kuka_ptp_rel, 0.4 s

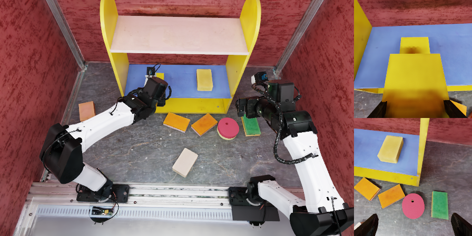R joints 10 55 65 -50 -3 0, 279 -248 291, 74 16 -65, 21 -98 -1, 90. L joints -39 84 64 -22 -31 -25, 367 117 220, 82 1 -58, 0 -100 -2, 58. Camera -191 22 923, 53 -1 -85, 2 -100 2

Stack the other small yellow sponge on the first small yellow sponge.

R: GRIP(91.1)
L: PTP_REL {A1 3.90, A2 6.48, A3 5.20, A4 2.81, A5 3.13, A6 2.77}
L: GRIP(47.6)
